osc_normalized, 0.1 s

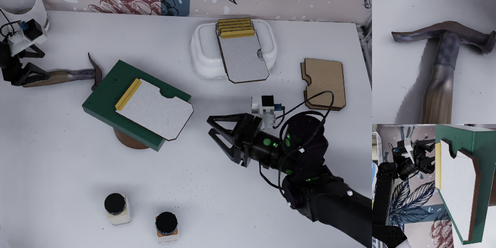R 317 -78 176, 47 86 -17, -9 -15 -98, 43. L 527 339 80, 26 -65 -71, -92 -38 1, 66. Camera -12 4 833, 45 -3 -89, 1 -100 4

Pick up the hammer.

[0.023, 0.050, -0.076, 0.032, -0.012, 0.005, 0.03, 0.011, -0.036, -0.073, 0.001, 0.000, -0.030, -0.49]
